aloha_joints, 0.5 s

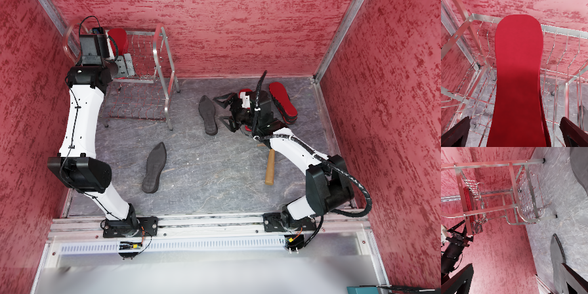R joints 24 86 57 7 -31 83, 376 -46 241, 52 79 -31, -22 -23 -95, 94. L joints -3 101 115 -49 -9 -6, 495 317 356, 80 14 -58, 17 -99 -1, 95. Camera -148 -24 955, 46 -2 -89, -4 -100 1
[-0.046, 1.771, 2.008, -0.856, -0.163, -0.108, 1.00, 0.415, 1.500, 0.998, 0.130, -0.548, 1.444, 0.99]

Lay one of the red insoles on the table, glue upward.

[-0.041, 1.761, 2.004, -0.854, -0.151, -0.102, 1.00, 0.491, 1.505, 0.991, 0.348, -0.570, 1.737, 1.00]
